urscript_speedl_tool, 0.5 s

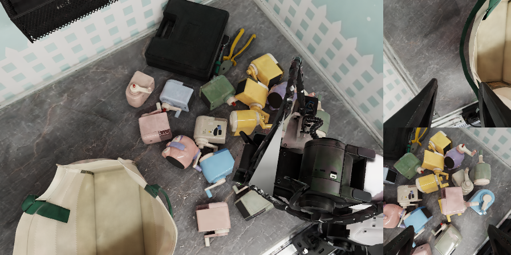R 183 593 177, 13 82 56, 98 0 -22, 94. L -352 554 -50, 8 89 46, 99 -10 3, 50. Camera 820, 0 94 35, 100 0 0

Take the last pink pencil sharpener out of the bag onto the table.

speedl(in_tool([0.000, 0.000, 0.000, 0.00, 0.00, -0.01]), a=5) # right
rq_move(0) # right
speedl(in_tool([0.000, 0.000, 0.000, 0.01, 0.00, 0.00]), a=5) # left
rq_move(120) # left
